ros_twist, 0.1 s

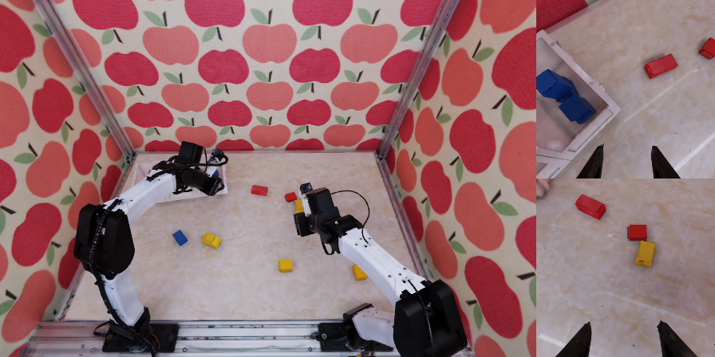R 315 -180 132, 61 20 -77, 30 -96 -2, 58. L 457 123 139, 47 -37 -80, -59 -80 2, 44. Camera -132 -66 873, 64 1 -77, 0 -100 -1

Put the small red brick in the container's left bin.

right_twist: {linear: {x: 0.000, y: 0.000, z: 0.000}, angular: {x: 0.00, y: 0.00, z: 0.00}}
right_gripper: {position: 0.058}
left_twist: {linear: {x: 0.022, y: -0.139, z: -0.018}, angular: {x: -0.07, y: -0.09, z: -0.34}}
left_gripper: {position: 0.045}
